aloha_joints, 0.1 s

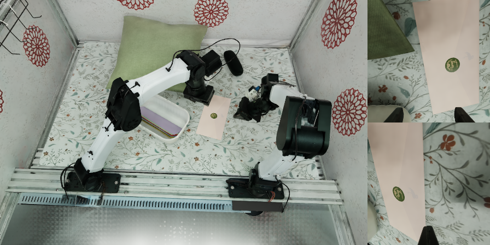R joints -6 93 52 -44 -32 11, 288 -247 50, 15 51 -85, -23 -82 -53, 0. L joints -50 138 132 -74 4 -27, 318 -95 100, 8 -20 -98, -41 -90 15, 52. Camera -191 -43 839, 49 2 -87, 4 -100 0
[-0.875, 2.401, 2.305, -1.285, 0.076, -0.479, 0.55, -0.112, 1.627, 0.910, -0.771, -0.556, 0.194, 0.00]

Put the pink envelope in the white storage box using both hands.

[-0.890, 2.473, 2.348, -1.244, 0.024, -0.657, 0.54, -0.080, 1.623, 0.901, -0.685, -0.568, 0.278, 0.00]
